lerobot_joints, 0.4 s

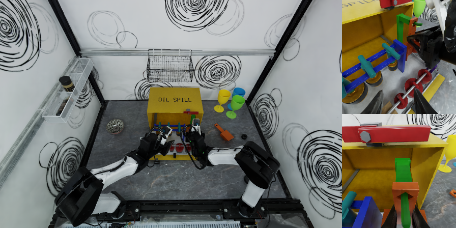R joints 43 103 45 37 44 14, 401 -84 144, 96 -3 -26, -3 -100 0, 22. L joints -36 76 33 18 5 3, 310 58 164, 67 -61 -42, -67 -74 -1, 43. Camera -119 63 901, 64 -2 -77, -1 -100 1
{"right_j1.pos": 42.5, "right_j2.pos": 102.8, "right_j3.pos": 44.7, "right_j4.pos": 36.8, "right_j5.pos": 43.6, "right_j6.pos": 14.4, "right_grip.pos": 24, "left_j1.pos": -35.8, "left_j2.pos": 76.1, "left_j3.pos": 32.9, "left_j4.pos": 18.3, "left_j5.pos": 5.4, "left_j6.pos": 2.6, "left_grip.pos": 47}

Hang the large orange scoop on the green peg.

{"right_j1.pos": 42.0, "right_j2.pos": 102.9, "right_j3.pos": 44.7, "right_j4.pos": 37.5, "right_j5.pos": 42.0, "right_j6.pos": 14.2, "right_grip.pos": 48, "left_j1.pos": -35.8, "left_j2.pos": 76.1, "left_j3.pos": 32.9, "left_j4.pos": 18.3, "left_j5.pos": 5.4, "left_j6.pos": 2.6, "left_grip.pos": 47}
